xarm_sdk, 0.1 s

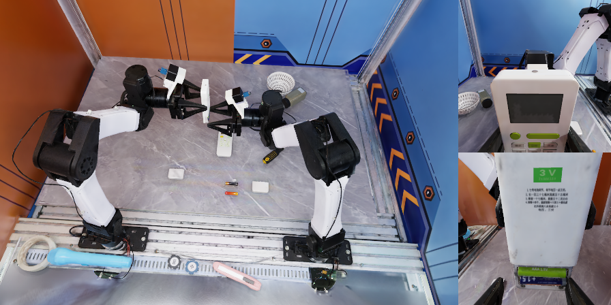R 345 31 183, -4 100 0, 100 4 -3, 59. L 353 58 247, 0 -100 0, -100 0 3, 54. Camera -162 -40 842, 50 2 -86, 6 -100 1
right.set_servo_cartesian([344.6, 31.0, 182.6, -88.2, -88.5, 0.5])
right.set_gripper_position(546)
left.set_servo_cartesian([353.0, 57.8, 246.8, 94.8, -88.3, -4.8])
left.set_gripper_position(501)

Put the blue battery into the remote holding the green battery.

right.set_servo_cartesian([350.9, 16.3, 183.7, -89.3, -88.4, -1.3])
right.set_gripper_position(553)
left.set_servo_cartesian([354.1, 59.9, 246.7, 95.5, -88.2, -5.7])
left.set_gripper_position(118)
